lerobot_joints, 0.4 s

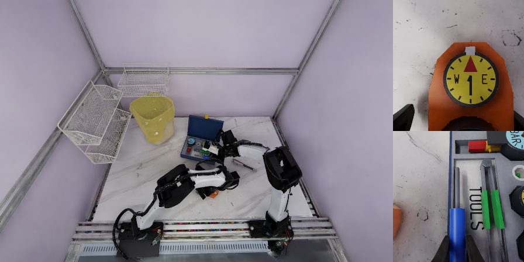R joints 24 111 69 -21 -30 -42, 363 -40 53, 15 62 -77, 96 -27 -2, 16. L joints -66 126 91 -68 -25 -111, 208 1 19, 31 35 -89, 67 -74 -6, 92. Camera -128 64 901, 64 -2 -77, -2 -100 2
{"right_j1.pos": 24.4, "right_j2.pos": 111.0, "right_j3.pos": 68.7, "right_j4.pos": -20.6, "right_j5.pos": -30.4, "right_j6.pos": -41.9, "right_grip.pos": 18, "left_j1.pos": -66.4, "left_j2.pos": 126.0, "left_j3.pos": 90.7, "left_j4.pos": -67.7, "left_j5.pos": -25.2, "left_j6.pos": -110.8, "left_grip.pos": 99}

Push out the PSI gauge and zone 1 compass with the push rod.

{"right_j1.pos": 24.5, "right_j2.pos": 112.4, "right_j3.pos": 69.7, "right_j4.pos": -20.0, "right_j5.pos": -29.1, "right_j6.pos": -41.9, "right_grip.pos": 0, "left_j1.pos": -63.9, "left_j2.pos": 113.3, "left_j3.pos": 86.7, "left_j4.pos": -64.2, "left_j5.pos": -25.6, "left_j6.pos": -101.3, "left_grip.pos": 100}
